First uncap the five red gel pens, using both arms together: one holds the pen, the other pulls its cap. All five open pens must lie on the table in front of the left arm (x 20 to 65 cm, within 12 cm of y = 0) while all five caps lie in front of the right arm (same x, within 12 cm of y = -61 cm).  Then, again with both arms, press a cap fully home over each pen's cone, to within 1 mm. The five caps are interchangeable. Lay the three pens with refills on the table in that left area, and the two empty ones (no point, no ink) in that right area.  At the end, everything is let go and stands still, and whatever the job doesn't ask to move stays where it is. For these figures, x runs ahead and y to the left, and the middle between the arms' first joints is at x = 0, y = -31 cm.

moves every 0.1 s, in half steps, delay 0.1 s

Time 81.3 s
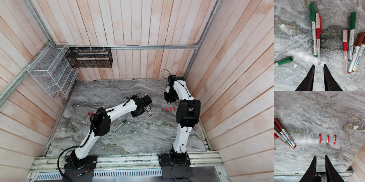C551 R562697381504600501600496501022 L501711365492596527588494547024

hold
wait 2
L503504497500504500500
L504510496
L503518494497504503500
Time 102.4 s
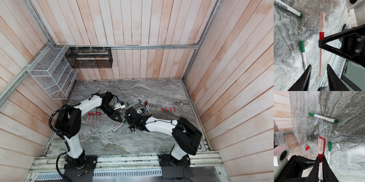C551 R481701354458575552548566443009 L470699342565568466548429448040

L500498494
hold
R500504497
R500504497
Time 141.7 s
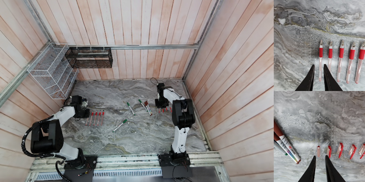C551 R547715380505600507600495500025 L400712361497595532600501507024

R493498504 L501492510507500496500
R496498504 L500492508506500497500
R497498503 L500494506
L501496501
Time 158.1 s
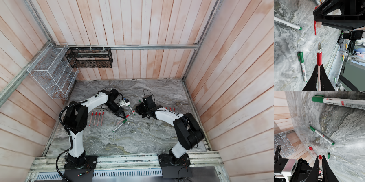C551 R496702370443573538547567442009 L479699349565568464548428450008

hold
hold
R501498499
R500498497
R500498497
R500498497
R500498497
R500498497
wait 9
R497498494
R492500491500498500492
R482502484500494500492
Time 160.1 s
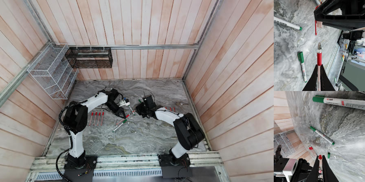C551 R496701370443573538546567442009 L479699349565568464548428450008

R471504475497490500492
R465504467497488500492
R463504466499488499492
R463504466499492499492
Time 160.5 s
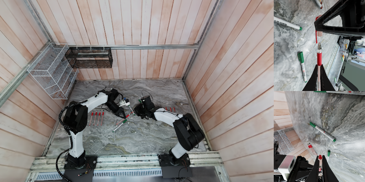C551 R493701366441573536549567444009 L479699349564568464548428450008

R462504464
R463504466499498501492
R463504466497496503492
R455504460495490507492 L501498504
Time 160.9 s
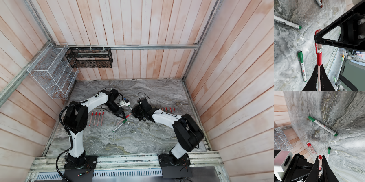C551 R488702362442573535550566444009 L479699348564568464548428450008

R458506460495488507492
R461506463495486507492 L501498504
R462504464497484508492 L504498504
R465502467498484507492 L507496507
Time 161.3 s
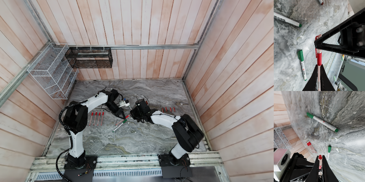C551 R486702360442574534549566442009 L478699347563568463549428450008

R466502469498484507492 L507496507
R466502469497484506492 L507496507
R467502470497484506492 L507496507
R469502472497484506492 L505496506
R470502473497484506492 L505496506
R484500485498488504492 L505496506
R495498494501490501492 L505496506
R500498500503492500492 L505496506
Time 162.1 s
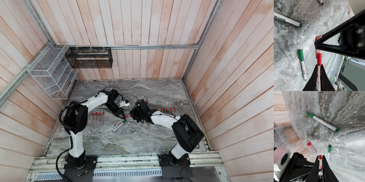C551 R486702360442573535548566442009 L478699348563568463549428450008

R503498503501492499492 L506496503
R501498499500492500492 L503496500
R499500496497494500492 L500498497
R496500493497494500492 L499498496
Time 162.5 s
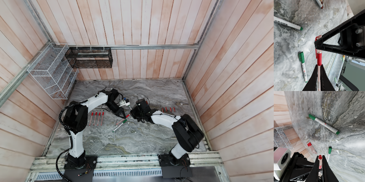C551 R487702362442573536549567445009 L479699349564568465548428449008

R495500491496494501492 L497498494
R495500491496494501492 L497498494
R495500491496494501492 L497498494
R496500493496494501492 L499498493
R496500493497494500492 L499498496
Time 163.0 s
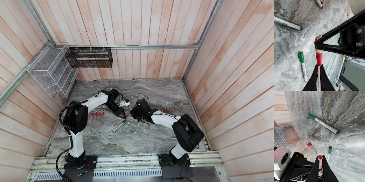C551 R487702362442573536549567445009 L479699349564568464548428450008

R496500493 L499498496
R497500494
R497502497
R497502497
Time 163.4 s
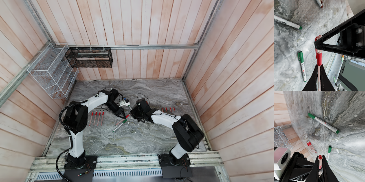C551 R487701361441573535550566444009 L479699348564568464548428451008

R497502497
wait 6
R504502502
R508502506500500500492
R522502518500504500492
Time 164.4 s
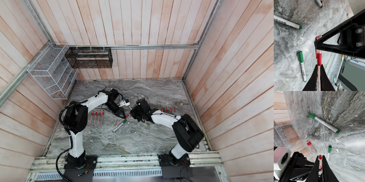C551 R486701361441573534550567445009 L479699348564567464548427451008

R535502530500508500492
R550504541499512499492
R559506547499516499492 L496504498
R563508551499520496492 L493504495
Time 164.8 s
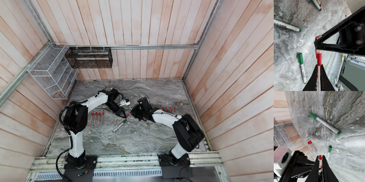C551 R488700362438571532551568447009 L480698349566566465546427450008

R567512553497526494492 L489506491498502507493
R563516551498528491492 L486508488495500507493
R560516551498532489492 L484510488497500508493
R554516548498532489492 L485510489497500508493
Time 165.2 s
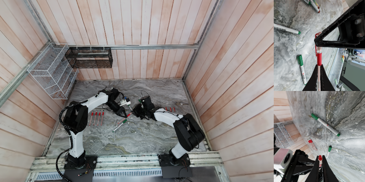C551 R491700364435570531550569448009 L480698349566566465545428448008

R538514536499526490492 L490506495497496506493
R531510534500524492492 L494502500497496503493
R529508535503524492492 L497502503
R525506534502522493492 L500498503
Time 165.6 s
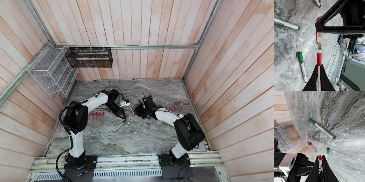C551 R494701365438572531550567445009 L479699348564567464546428448008

R523502531503520494492
R516500523504514496492 L504498502
R508498515503510497492 L503496503
R502496509 L503496503
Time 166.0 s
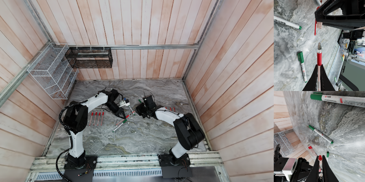C551 R497702369443574536547566441009 L478699348564567464547428450008

R500496506 L504496502
R497496503 L504498502
R496496501 L503498500
R496496501
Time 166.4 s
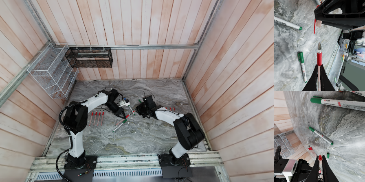C551 R497702369444574537546566440009 L479699348565568464547428450008

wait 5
R500500497498494504492
R500500497495490507492
R499502496491484511492
R496502496491480514492
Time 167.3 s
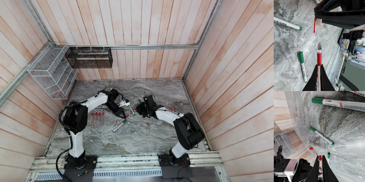C551 R497702370442573537545566440009 L479699349565568464547428449008

R495502488492482510492
R492504483493484507492
R494502481496488504492
R495504483494492503492
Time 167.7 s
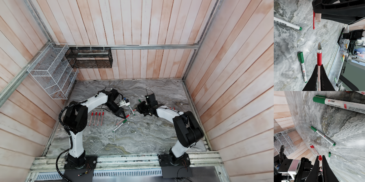C551 R497701372437570533545568441009 L479699349565568464547428449008

R497506484494492500492
R497506484494494500492
R499506487496494498492
R499506490
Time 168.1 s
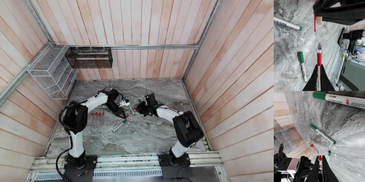C551 R497701370436570531546567442009 L479699349565568464547428449008

R500504494
hold
hold
hold
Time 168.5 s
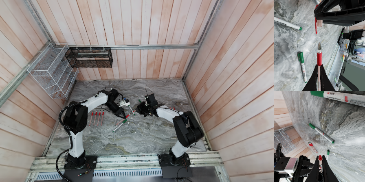C551 R497702369436571529547566442009 L479699349565568464547428449008

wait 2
R497498497
R493498493500498500492
R482498484500496500492
R471498475500492500492
R465498467500488500492
R465498467500488500492
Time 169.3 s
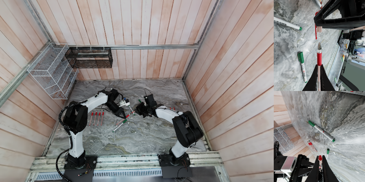C551 R494702367435571527549566443009 L479699349565568464547428449008

R466498469500492500492
R463500466
R461502463 L503500506
R466502466499500501492 L501500504
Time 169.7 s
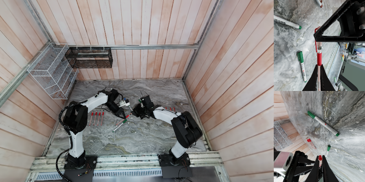C551 R488702363433571523552566446009 L478699348564568464548428450008

R464502460497496506492 L504498504
R457504450494490508492 L506498503
R465504456495490510492 L504498502
R467504457497488508492 L506498503
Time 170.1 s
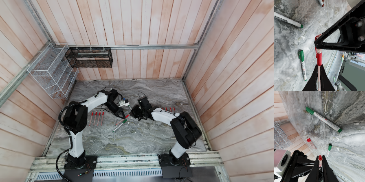C551 R485702361434571524551565444009 L477699348563568464549428451008

R469502460497486508492 L507496505
R474502462497486508492 L510496505
R474502462498486507492 L510496505
R474502462498486507492 L510496505
R474502462498486507492 L510496505
R475502463498486507492 L510496505
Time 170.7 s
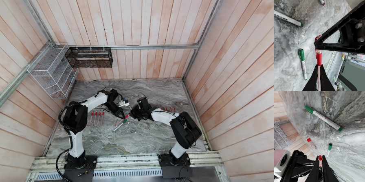C551 R485702360434571524550566444009 L477700348563569463550428451008

R487498474498490504492 L510496505
R498496486500492503492 L511494506
R506496492500494500492 L511494506
R511494498501496499492 L510494505
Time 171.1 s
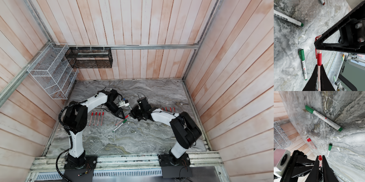C551 R485702361433571525550566444009 L477700348563569464550429451008

R509494495 L508494503
R506496492 L506494500
R505496490 L503494497
R503496489 L503494497
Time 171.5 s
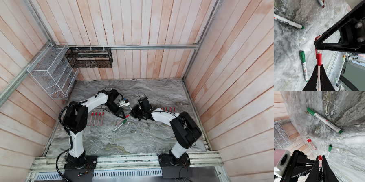C551 R485702362434570526550567446009 L478700349563569465549429449008

R503496489 L503494497
R505496487 L502494496
R503496489 L502494496
R502498490 L500496497
R500502492
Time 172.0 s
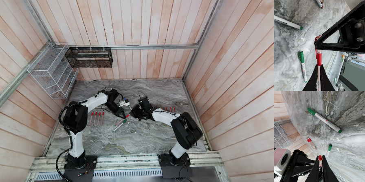C551 R486702361434571526551567446009 L478699349565567464548428450008

R500502492
R499502493
R500502494
R500504494
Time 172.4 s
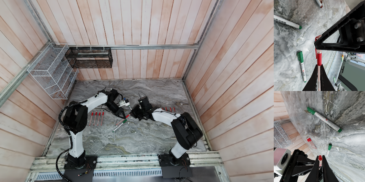C551 R486701361434571525551567446009 L478699348565567464548427451008

R500504494 L498502504
R502504496 L498502504
R502504496 L498502504
R502504496 L498504504
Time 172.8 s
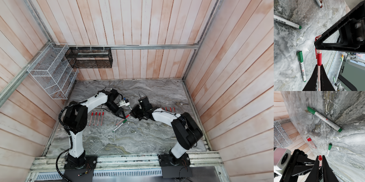C551 R486701361433570524551567446009 L478699348565567464548427451008

R500504497 L498504504
R500504497 L498504504
R500504497 L500504503
R506504500 L498504504
R510504505499502499492 L500504503
R523504517499504499492 L498504504
R537506529500508497492 L497504503
R551506538500512497492 L496504501
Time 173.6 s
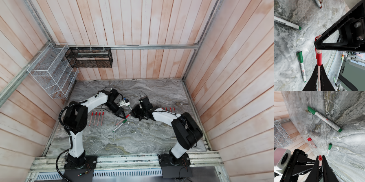C551 R486701361432570524550568446009 L479698348565567464547427450008

R559508547499516496492 L493506498
R563510551497520494492 L490506492496498504493
R567514556498524491492 L486506491493498507494
R561516555498528489492 L482508489491496508494
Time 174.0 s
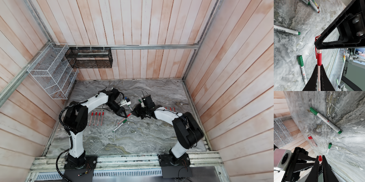C551 R489699362428567520550570449009 L481698350567566466544428446008

R558518555499530487492 L482510489491496511493
R554520554499532487492 L482510489491496511494
R536520540499526487492 L489508494492494510493
R527518535502522487492 L492508497494494508493
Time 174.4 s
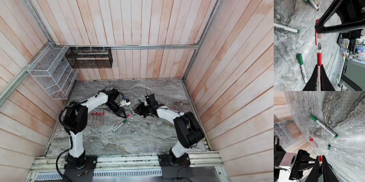C551 R494699365429567522548568445009 L480698349566566464544428446008

R524514538503520489492 L494508497495494507493
R521510541508520490492 L497508494495496507493
R518504540509520492492 L499506496497498506493
R514498536510516493492
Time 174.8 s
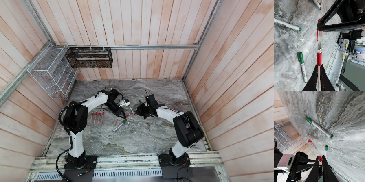C551 R496702365432570522548565441009 L479699349565567465547428449008

R510494532510512496492
R507494523509508498492
R503494516507504499492
R500494508
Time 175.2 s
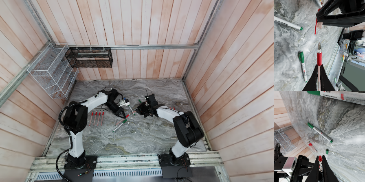C551 R497702369436571528547566441009 L478699349565568465548428450008

R497496503
R497496500
hold
hold
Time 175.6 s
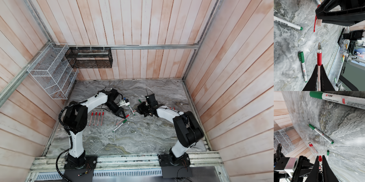C551 R497702370436571530546566441009 L478699349565568465548428450008

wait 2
R499498499497494506492
R499498499494490508492
R497498497490482512492
R496500493487476515492
R494502484488476514492
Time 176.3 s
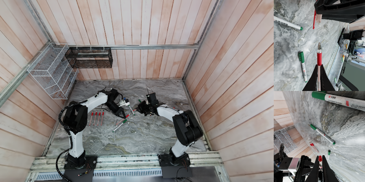C551 R498701372433569527545567441009 L478699349565568465548428450008

R493504477488480511492
R493504474491484508492
R494502478491488505492
R495502483493490504492
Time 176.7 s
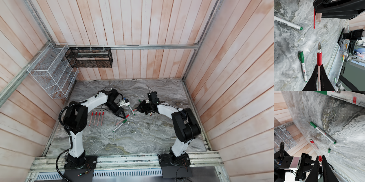C551 R497701371428566520546568442009 L478699349564568465548428450008

R498504486494492503492
R499506487496496501492
R500506492
R500504494
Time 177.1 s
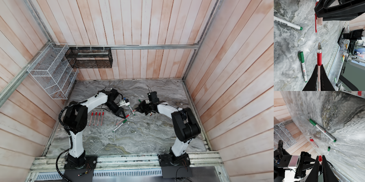C551 R496701370426565517547567443009 L478699349564568465548428450008

R502504496
R502504496
R502504496
R501504499
